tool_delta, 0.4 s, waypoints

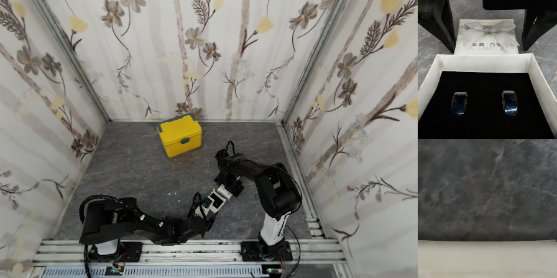R 107 874 397, 0 100 -3, 78 -2 -63, 87. L 15 845 290, 56 46 68, 77 1 -64, 68. Camera 888, 1 77 64, 100 -1 0

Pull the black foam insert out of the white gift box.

R482505417500493500489 L500500499499499500496
